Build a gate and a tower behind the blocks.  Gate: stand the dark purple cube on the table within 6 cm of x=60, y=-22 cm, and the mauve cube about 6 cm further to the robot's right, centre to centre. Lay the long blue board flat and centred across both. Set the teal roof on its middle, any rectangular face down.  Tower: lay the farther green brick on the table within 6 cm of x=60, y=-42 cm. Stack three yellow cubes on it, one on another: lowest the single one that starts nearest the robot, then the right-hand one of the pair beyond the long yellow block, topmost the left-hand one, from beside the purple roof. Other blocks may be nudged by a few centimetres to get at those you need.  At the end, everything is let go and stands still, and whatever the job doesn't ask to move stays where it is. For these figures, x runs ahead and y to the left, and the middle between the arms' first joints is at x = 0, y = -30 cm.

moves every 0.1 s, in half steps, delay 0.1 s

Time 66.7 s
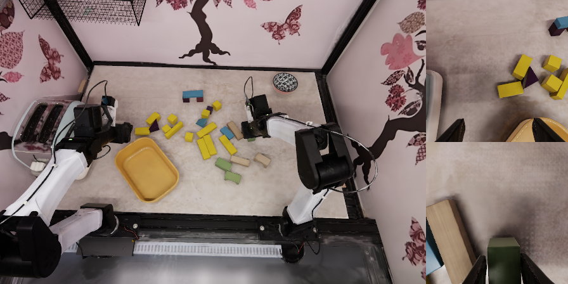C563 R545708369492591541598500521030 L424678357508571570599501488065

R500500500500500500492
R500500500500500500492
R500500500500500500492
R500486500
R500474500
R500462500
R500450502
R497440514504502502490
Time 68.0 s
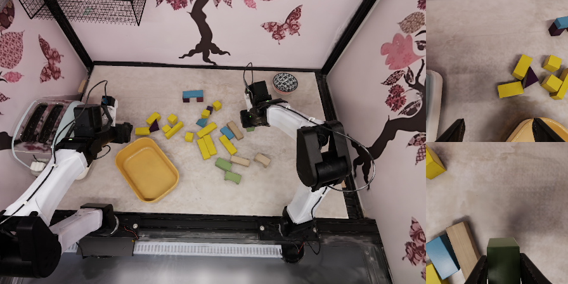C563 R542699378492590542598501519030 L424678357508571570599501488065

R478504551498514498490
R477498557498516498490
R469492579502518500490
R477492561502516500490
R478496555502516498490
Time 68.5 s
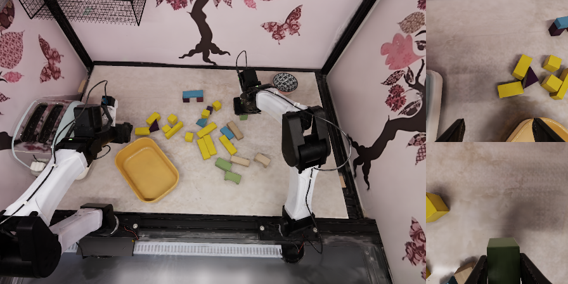C563 R536700394494591542599501511030 L424678357508571570599501488065

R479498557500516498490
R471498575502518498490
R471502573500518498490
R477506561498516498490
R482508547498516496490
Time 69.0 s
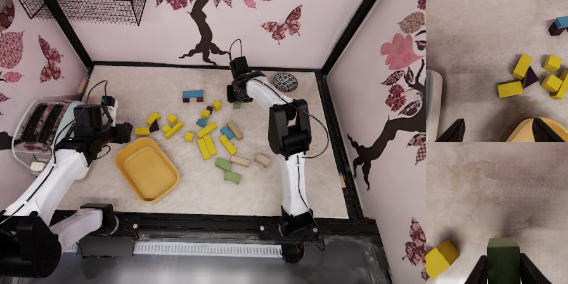C563 R531701409496590543600502504030 L424678357508571570599501488065

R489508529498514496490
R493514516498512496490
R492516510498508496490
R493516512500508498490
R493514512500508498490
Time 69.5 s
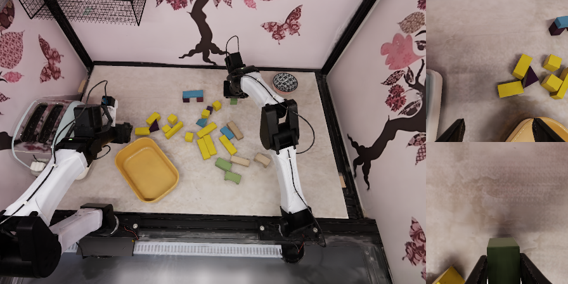C563 R529705414499591542600501500030 L424678356508571570599501488065

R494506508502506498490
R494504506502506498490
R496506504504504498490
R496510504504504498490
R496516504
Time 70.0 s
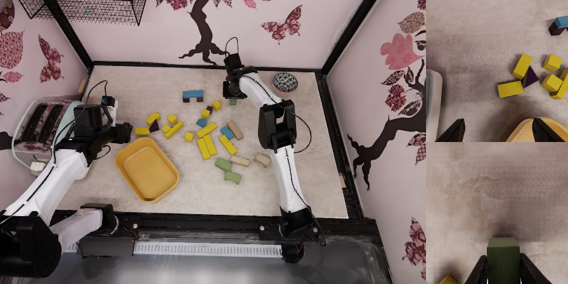C563 R529707415499591541600501499030 L424678356508571570599501488065

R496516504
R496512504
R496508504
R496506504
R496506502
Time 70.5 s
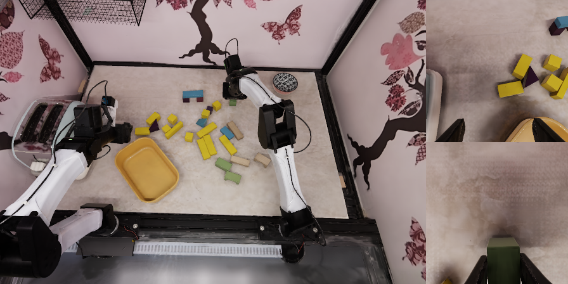C563 R529708415499591542600501499030 L424678356508571570599501488065

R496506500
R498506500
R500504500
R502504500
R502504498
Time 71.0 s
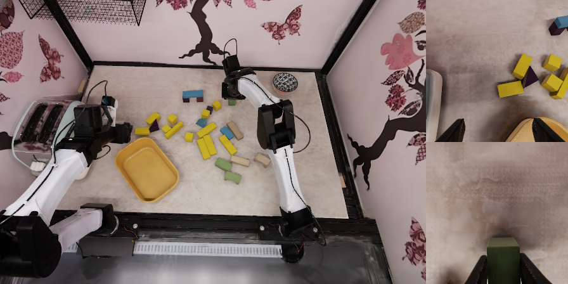C563 R528708415501590543600501498030 L424679356508571570599501488065

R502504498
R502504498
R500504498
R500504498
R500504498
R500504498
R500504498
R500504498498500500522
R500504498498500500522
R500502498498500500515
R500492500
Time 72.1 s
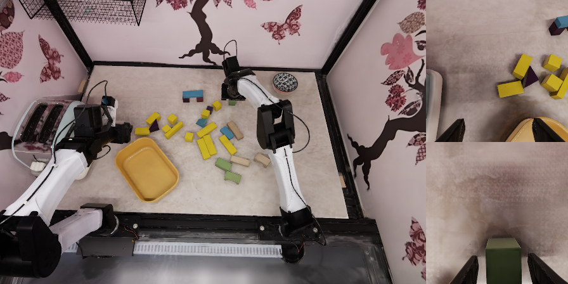C563 R529710415501591542600500498050 L424679356508571570599501488065

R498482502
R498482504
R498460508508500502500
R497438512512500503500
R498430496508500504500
